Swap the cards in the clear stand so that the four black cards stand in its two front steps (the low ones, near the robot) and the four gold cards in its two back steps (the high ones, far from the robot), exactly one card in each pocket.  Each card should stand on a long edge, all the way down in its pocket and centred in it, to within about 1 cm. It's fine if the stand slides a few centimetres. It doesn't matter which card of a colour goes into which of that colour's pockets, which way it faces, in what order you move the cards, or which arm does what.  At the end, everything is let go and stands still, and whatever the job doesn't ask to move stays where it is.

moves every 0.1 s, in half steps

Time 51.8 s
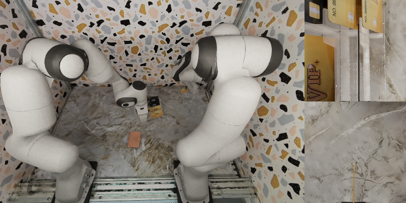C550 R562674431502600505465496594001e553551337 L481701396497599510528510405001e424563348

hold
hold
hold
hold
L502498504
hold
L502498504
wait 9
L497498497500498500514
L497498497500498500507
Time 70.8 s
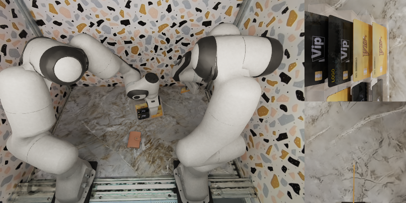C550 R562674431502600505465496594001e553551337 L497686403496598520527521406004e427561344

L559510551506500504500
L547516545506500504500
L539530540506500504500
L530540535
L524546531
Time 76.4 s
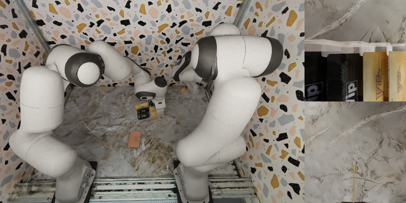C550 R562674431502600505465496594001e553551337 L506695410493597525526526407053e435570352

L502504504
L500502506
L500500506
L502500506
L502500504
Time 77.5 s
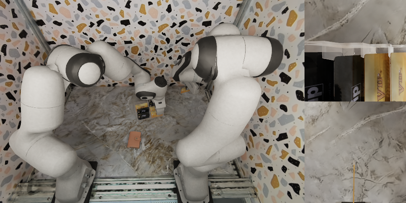C550 R562674431502600505465496594001e553551337 L506696411493597525526526407029e435571352

L498496496500498500460
L497492497500498500481
L499490498
L500490500
L497486499
L497482497
L497472497503500501499
L497462497
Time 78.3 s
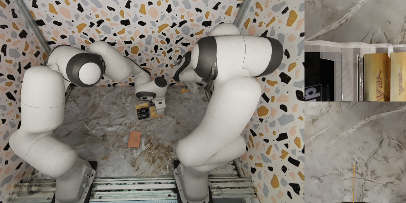C550 R562674431502600505465496594001e553551337 L507696411493597525526526407001e435571352

L498452496505500502499
L498442496508500503499
L496420495503500501499
L494402496496498500499
L481386495486498497499
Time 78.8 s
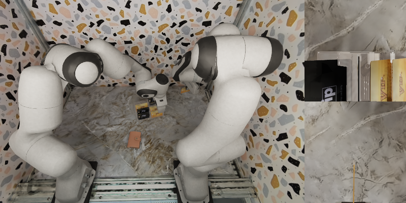C550 R562674431502600505465496594001e553551337 L508689412494596526527527408001e433569351

L465378493477500497499
L460402493480502498499
L434432482486502497499
L414460467488502498499
L397478450488502498499
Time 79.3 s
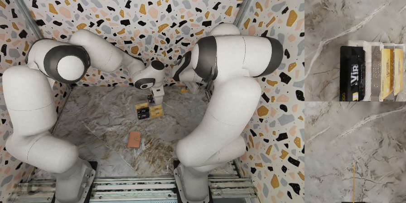C550 R562674431502600505465496594001e553551337 L502677415495598518528519406001e426562347

L413482452490504498499
R472500495 L408478452493504499499
R443498487498502501499 L404474452495502498499
R414496482 L395472451495502498499
R422496481 L411472455
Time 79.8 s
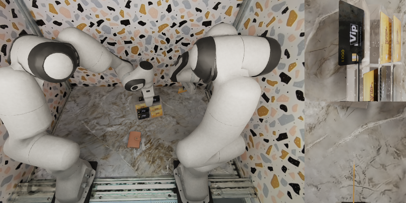C550 R555675431501600505465496594001e552551336 L487678411495599514528515405001e420557342

R421492477496504500499 L405472455
R422492474495504498499 L403474454497502497499
R415490473493504499499 L394476454494502496499
R432492477495504498499 L410478457
R427492476495504498499 L406478457
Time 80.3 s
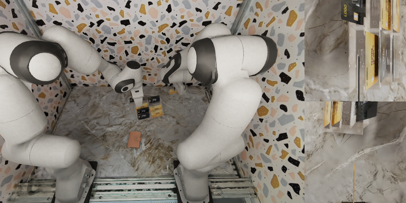C550 R540674428501600502466498594001e549551334 L473677408496599511528512405001e416553335

R426492475495504498499 L403478456
R415492473495504498499 L395478453499502498499
R432492479 L411478459
R429490480495502498499 L405478460499500498499
R426490479495504498499 L400478460
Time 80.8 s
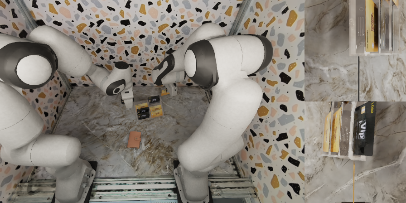C550 R526673423501600500468501595001e547550333 L459677404497600509527509404001e413550327

R415490479495504498499 L391480457499500498499
R431490486497504497499 L406480463
R425490488495504498499 L404480462501500497499
R422490490495504498499 L403480461
R413490489495504498499 L393482458499500498499
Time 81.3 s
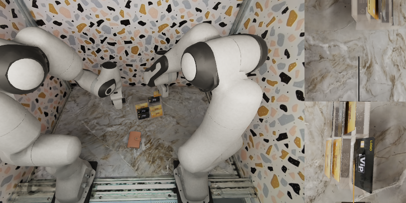C550 R513672419502600498469503595001e544550332 L445676402498600506527507404001e411548321

R428492494495504498499 L410482462
R423496493495504498499 L436482466
R419498493495504498499 L464482472
R408500493492504497499 L481482475
R423504498493504499499 L486484478
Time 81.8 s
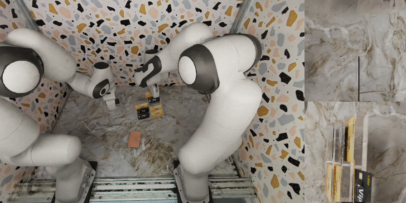C550 R499670415502600496470505595001e541550331 L437676400497600506527506404001e410547317

R417512498493504499499 L486486478
R418518500493506499499 L486486478
R416520501493506499499 L487484479
R423520502493506499499 L490484487
R442530507493504499499 L495484493
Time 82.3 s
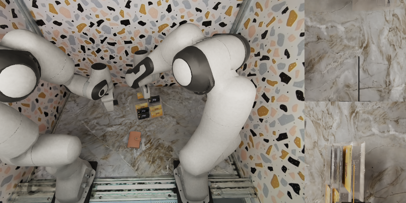C550 R486670413503600494471506595001e537552333 L435675397498600506527506404001e410546313

R461538510493504499499 L499490498
R473544514494504500499 L502496504
R478542514496504500499 L504502505
R478538516 L502506506
R477534516 L502506506
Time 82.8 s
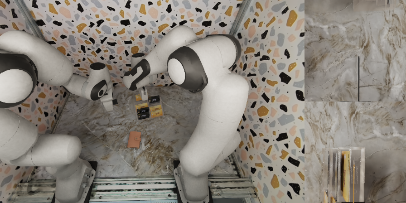C550 R484676413504600492471509595001e535554337 L435673396498600508527508404001e410546310

R476532515 L502506506
R476532515 L502506506
R477530512 L502506506
R477524512 L502506506
R479518513 L502506506
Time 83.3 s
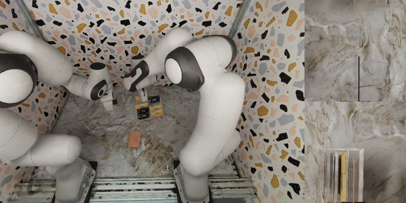C550 R484679413504600492471509595001e533556339 L435673396498600508527508404001e410546310

R479514513 L502506506
R481512512 L502506506
R481512512 L502504506
R482512510 L502502504
R488512507
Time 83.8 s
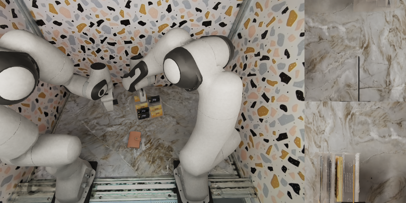C550 R482680414503600492472509596001e532556340 L435674397498600507528507404001e410546312

R496508506
R502502504
R504496500
R504494498
R503494497
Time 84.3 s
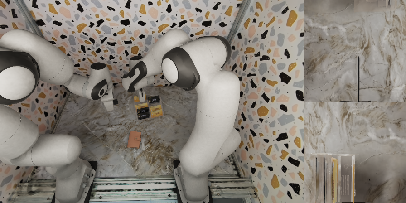C550 R481681415503600492473509596001e531558342 L435674397498600507528507404001e410546312

R503494497
R502494495
R502494495
R502494495
R503494497
R503494497
R503496497
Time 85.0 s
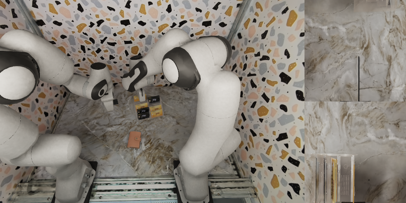C550 R481680416503600492473508596001e532557342 L435674397498600507528507404001e410546312

R504498494
R504500494
R504502494
R504502494
R503500497
